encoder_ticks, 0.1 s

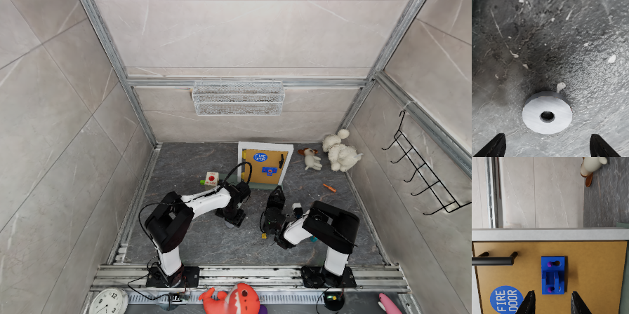R joints 56 106 27 78 75 92, 315 -133 148, 94 -33 0, 0 0 -100, 32. L joints -45 103 66 -54 0 -15, 221 83 46, -1 0 -100, -49 -87 0, 71. Camera -120 63 901, 64 0 -77, 0 -100 0
2684,3259,2350,2931,2906,3095,32,1536,3217,2799,1437,2045,1874,71

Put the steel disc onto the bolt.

2684,3259,2350,2930,2906,3095,30,1539,3232,2779,1484,2037,1880,72
